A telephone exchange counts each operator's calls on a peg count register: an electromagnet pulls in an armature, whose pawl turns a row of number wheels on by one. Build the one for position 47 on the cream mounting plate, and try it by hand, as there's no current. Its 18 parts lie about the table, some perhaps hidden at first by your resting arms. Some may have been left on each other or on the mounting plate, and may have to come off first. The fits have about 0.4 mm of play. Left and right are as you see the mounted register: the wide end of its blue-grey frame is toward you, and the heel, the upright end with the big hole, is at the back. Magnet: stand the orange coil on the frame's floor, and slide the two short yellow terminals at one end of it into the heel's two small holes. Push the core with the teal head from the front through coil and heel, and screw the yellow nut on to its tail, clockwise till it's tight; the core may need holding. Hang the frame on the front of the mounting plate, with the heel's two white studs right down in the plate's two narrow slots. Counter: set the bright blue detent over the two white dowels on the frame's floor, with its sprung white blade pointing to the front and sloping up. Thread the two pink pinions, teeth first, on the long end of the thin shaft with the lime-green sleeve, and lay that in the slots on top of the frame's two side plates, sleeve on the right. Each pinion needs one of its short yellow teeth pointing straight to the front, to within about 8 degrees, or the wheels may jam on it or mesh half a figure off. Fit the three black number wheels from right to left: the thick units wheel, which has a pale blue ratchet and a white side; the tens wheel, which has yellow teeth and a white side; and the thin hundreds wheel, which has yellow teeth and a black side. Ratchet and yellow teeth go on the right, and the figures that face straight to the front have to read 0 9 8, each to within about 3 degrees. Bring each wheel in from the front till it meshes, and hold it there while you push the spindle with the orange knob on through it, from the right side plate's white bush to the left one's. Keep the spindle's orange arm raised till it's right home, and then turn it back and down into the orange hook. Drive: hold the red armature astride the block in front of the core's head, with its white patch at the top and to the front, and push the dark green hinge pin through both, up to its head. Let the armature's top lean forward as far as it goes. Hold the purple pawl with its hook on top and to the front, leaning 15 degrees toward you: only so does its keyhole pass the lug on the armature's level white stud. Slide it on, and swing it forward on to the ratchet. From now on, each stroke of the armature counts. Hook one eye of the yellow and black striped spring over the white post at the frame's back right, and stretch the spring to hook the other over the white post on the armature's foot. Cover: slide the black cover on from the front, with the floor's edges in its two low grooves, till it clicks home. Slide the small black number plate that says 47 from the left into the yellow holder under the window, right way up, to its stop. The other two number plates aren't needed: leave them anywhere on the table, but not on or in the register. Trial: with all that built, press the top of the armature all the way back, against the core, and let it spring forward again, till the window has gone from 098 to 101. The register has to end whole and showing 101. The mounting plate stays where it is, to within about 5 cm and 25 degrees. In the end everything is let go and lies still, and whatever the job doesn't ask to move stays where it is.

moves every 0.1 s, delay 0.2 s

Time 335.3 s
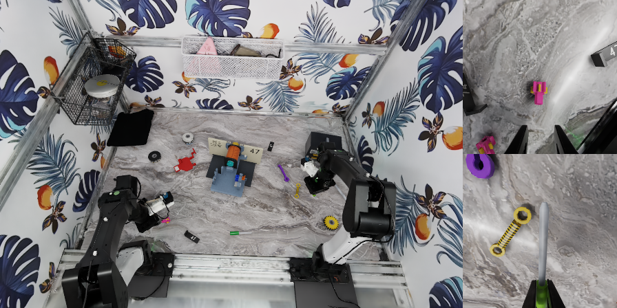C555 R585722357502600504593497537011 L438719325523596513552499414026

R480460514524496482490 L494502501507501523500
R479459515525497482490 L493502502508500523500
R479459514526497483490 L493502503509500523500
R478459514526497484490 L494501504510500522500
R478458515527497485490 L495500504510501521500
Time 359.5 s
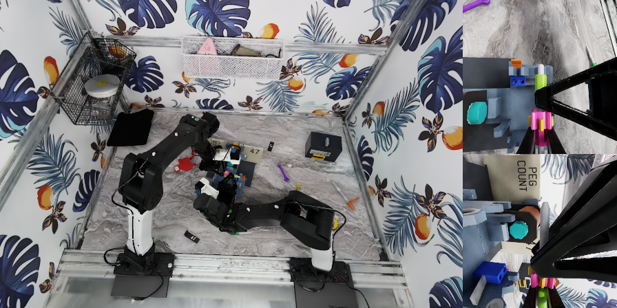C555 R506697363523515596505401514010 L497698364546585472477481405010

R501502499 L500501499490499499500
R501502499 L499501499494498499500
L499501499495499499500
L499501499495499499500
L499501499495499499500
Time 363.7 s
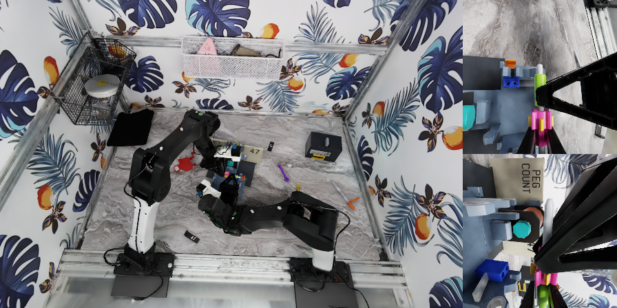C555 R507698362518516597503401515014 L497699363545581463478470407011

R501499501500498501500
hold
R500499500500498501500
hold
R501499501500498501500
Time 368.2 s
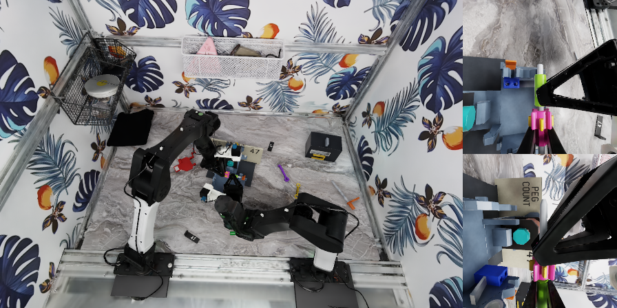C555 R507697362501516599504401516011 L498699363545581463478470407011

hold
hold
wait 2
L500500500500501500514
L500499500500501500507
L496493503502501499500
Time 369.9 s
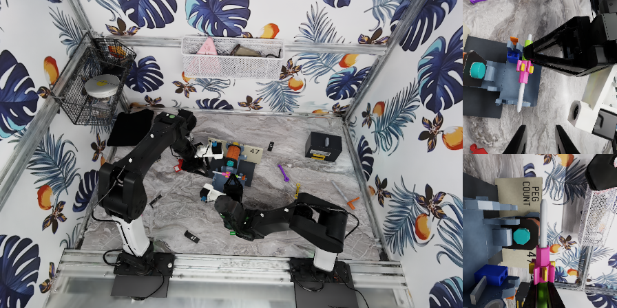C555 R507697362501516599504401516010 L481690359553583481495481402028

L456505486504485505500
L458505486503486505500
L457508485503486506500
L457510485503487506500
L459512485503488506500
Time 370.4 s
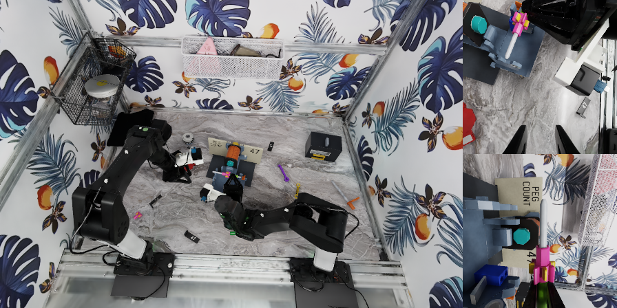C555 R507697362501516599504401516010 L465689352554584494514484402028

L458515485504488506500
L457518485504488506500
L460519486504490506500
L460521486504490506500
L461524486504491506500
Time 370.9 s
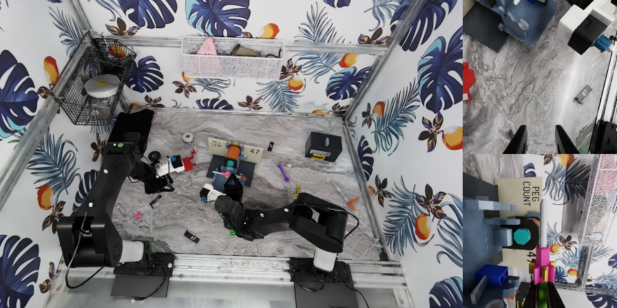C555 R507698362501516599504401516010 L450693346552585507533487407028

L462525486504492506500
L462526486504492507500
L462528486504492507500
L464528486503493507500
L463528485503493507500
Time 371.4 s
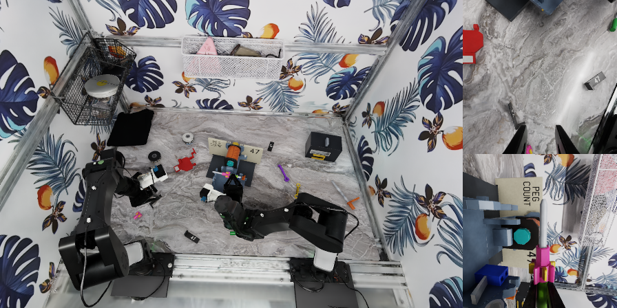C555 R507698362501516599504401516010 L436701340548586518548492413028

L462529485503493507500
L463528484503493507500
L464528483502493507500
L464528483502493507500
L466528483501493506500
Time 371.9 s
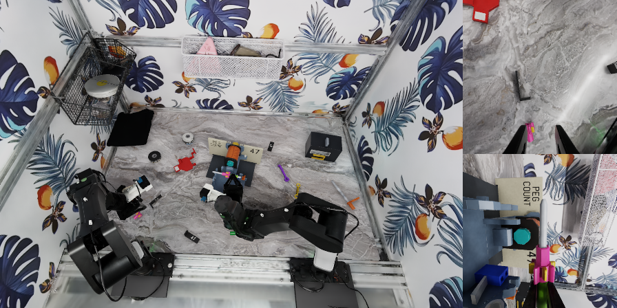C555 R507698362501516599504401516010 L423709335541587528561497421028

L476523486500496505500
L481520487499497504500
L484518487498497503500
L484519485497496502500
L488518486497496501500
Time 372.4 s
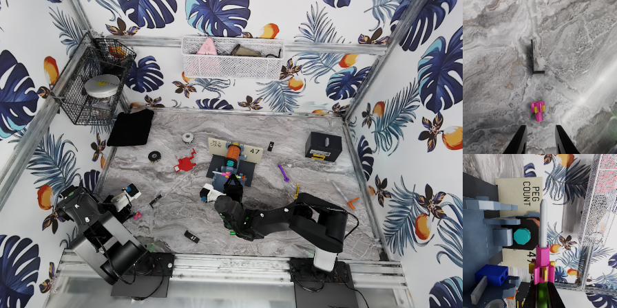C555 R507698362501516599504401516010 L413716332535587536570502428028

L490516487497497501500
L492514488496497501500
L493514488496498500500
L494514488496498500500
L495514487496497500500
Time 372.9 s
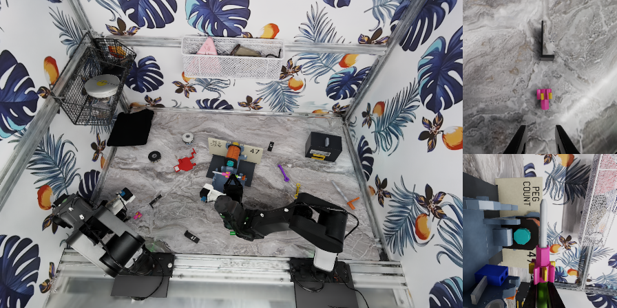C555 R507698362501516599504401516010 L408719330532587538574502432028

L498512488496498499500
L501510489496499499500
L503509491496500499500
L503508491496500499500
L503508491496500499500
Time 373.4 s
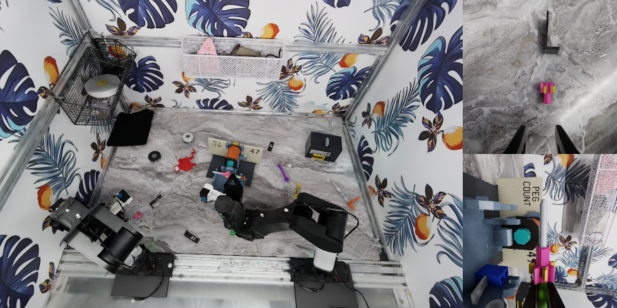C555 R507698362501516599504401516010 L407720329532587538576501435028

L503508491496500499500
L503508491496500499500
L502507493496500499500
L501504495
L500502497
hold
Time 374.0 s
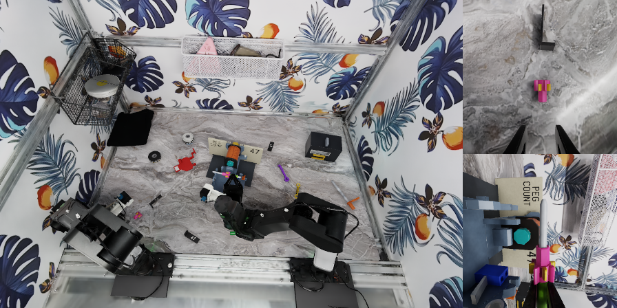C555 R507698362501516599504401516010 L407722327532588535576498435028

hold
hold
hold
L503507508503499500500
L504513514505499499500
L503511515506499500500
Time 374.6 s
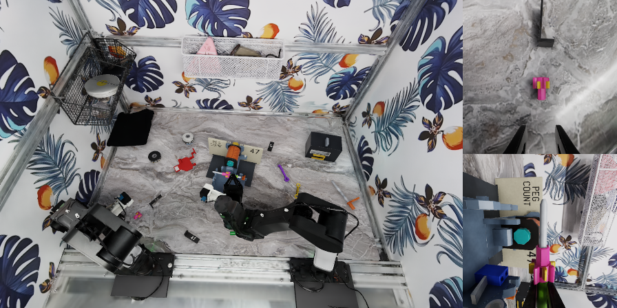C555 R507698362501516599504401516010 L407723326532588535576498435028

L502509517506499499500
L503507517506499500500
L505506515505499499500
L504506513505499499500
L502505512504498499500
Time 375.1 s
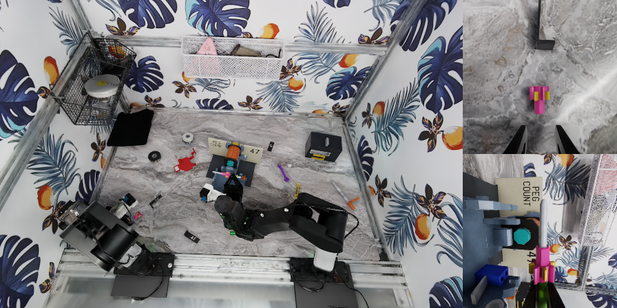C555 R507698362501516599504401516010 L410729328533587536575498434028

L502503511504499499500
L502502511504499499500
L502502511504499499500
L503502510504499498500
L504503510503499498500
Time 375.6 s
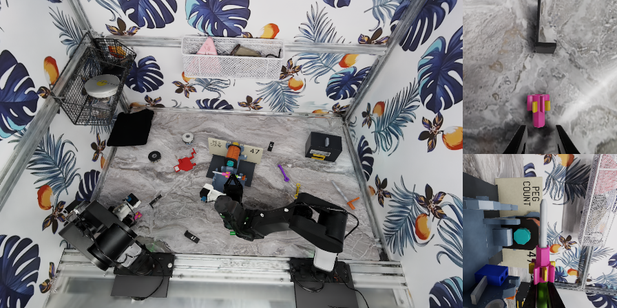C555 R507698362501516599504401516010 L411731330533587536576499435028

L504503510503500498500
L504502510503500499500
L502500509503499499500
L502499507
L502499505
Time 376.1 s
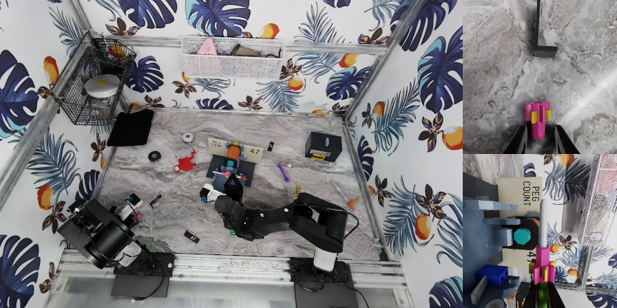C555 R507698362501516599504401516010 L412733331534586537575499434028

L502499505
L502499505
L502499504
L501499503
hold
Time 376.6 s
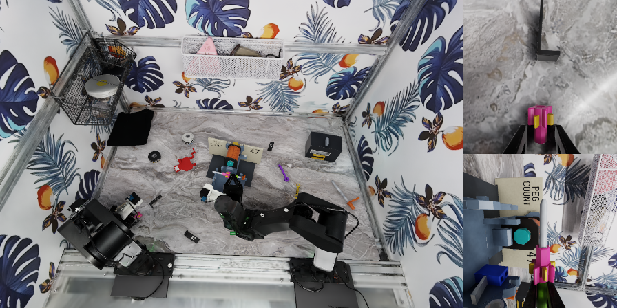C555 R507698362501516599504401516010 L412733332534586538576499435028

hold
L500499500501501500472
L500499500501501500472
L500500500500501500490
L500500500500501500490
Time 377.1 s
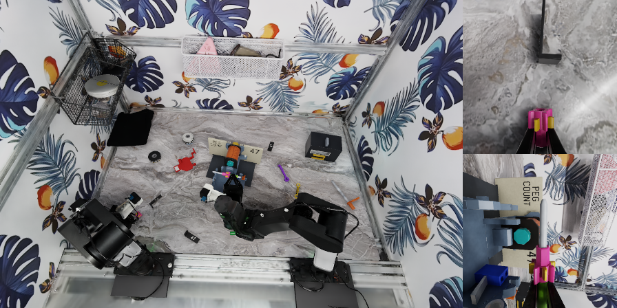C555 R507698362501516599504401516010 L412733332534586539576499435011

L500500500500500500490
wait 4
L504489497499500498490
L508479495497499496490
L515470504498504497490
L521466515500508500490
L530471521500513500490
L533476522500513500490
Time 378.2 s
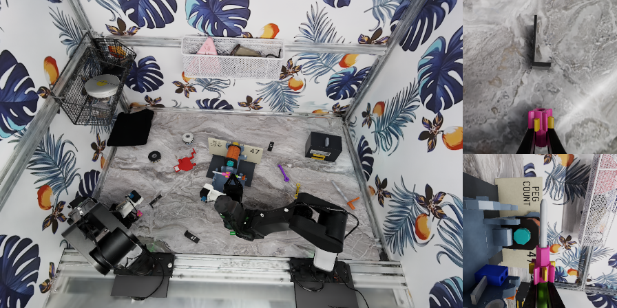C555 R507698362501516599504401516010 L416726334537586536572499430011

L523483517500508499490
L522484518500508500490
L524482521501509501490
L521483520501509501490
L522483520501509501490
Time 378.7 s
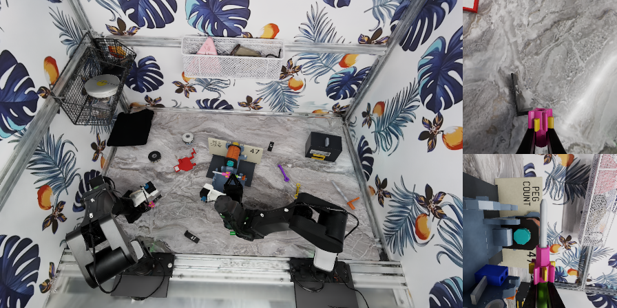C555 R507698362501516599504401516010 L430720340544585528555499416011

L523484521501510501490
L522486519501509502490
L523485520501510502490
L524484522501511502490
L519486520501510503490
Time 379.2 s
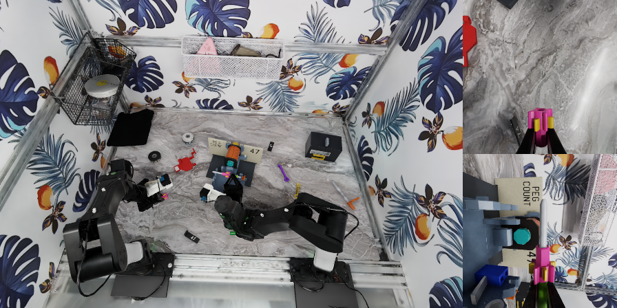C555 R507698362501516599504401516010 L441715346549585521538500408011

L521486520501511503490
L524485520501512503490
L520487519501510503490
L522486520501511503490
L524486519501513503490
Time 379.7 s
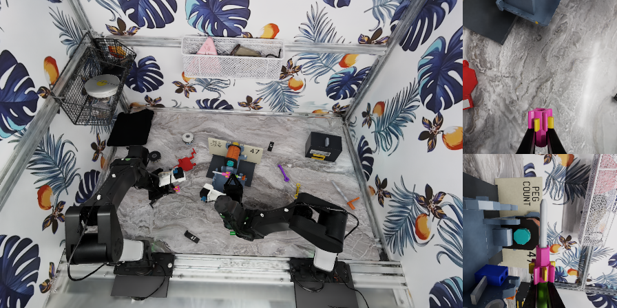C555 R507698362501516599504401516010 L453709353552585511518502402011

L520488518501511503490
L522487518501513503490
L523486518501513504490
L520487518502512504490
L520489516503510503490
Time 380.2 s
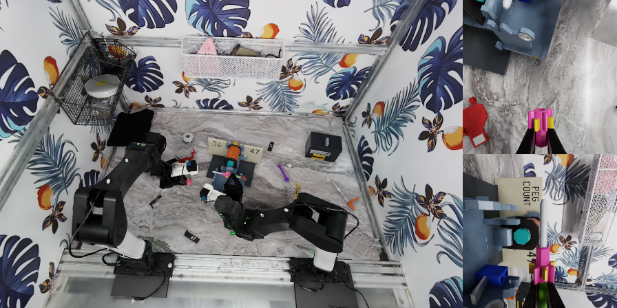C555 R507698362501516599504401516010 L464704360552585502501501400011

L515492513502508503490
L514492514502506503490
L513493514502506503490
L509495511502504503490
L507496509502502503490
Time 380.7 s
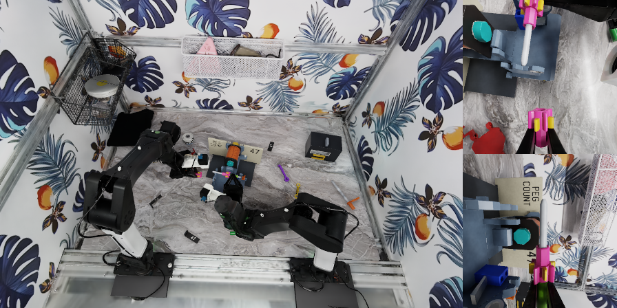C555 R507698362501516599504401516010 L473701365552585496489503401011

L506498506502501503490
L507498506502500502490
L507498507502499502490
L507498508502499502490
L507498509503498502490
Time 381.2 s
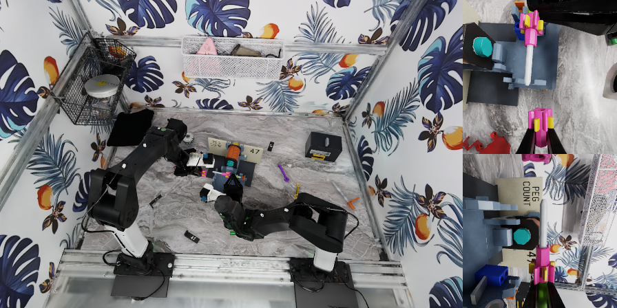C555 R507698362501516599504401516010 L476700364551586494485503401011

L504498510503498502490
L502498510503498502490
L500498510503498502490
L500498510503498502490
L499498510503498502490
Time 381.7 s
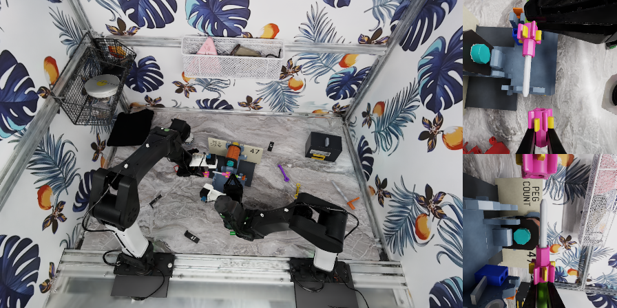C555 R507698362501516599504401516010 L478700364551586494485502401011

L500498510503499502490
L500498508503499501490
L500499505
L499500503
hold
hold
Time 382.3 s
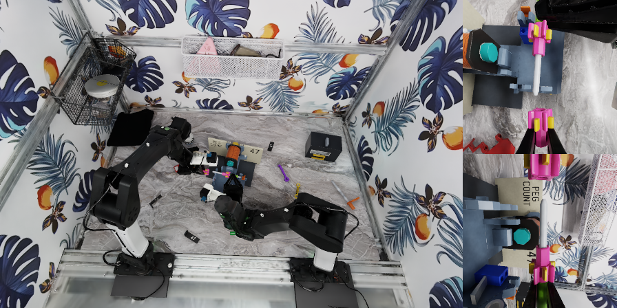C555 R507698362501516599504401516010 L478700366550586497486505401011

hold
L501500500500502500490
L503499501500504499490
L504499502501505499490
L505500500500506499490
L505500498500507498490
L506499498499507498490
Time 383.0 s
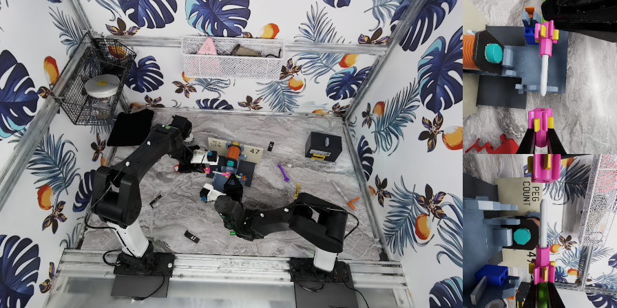C555 R507698362501516599504401516010 L479700368550586497484506402011

L505499496499506498490
L504499495499504498490
L504499493498503498490
L503499493498502498490
L503499494498502498490
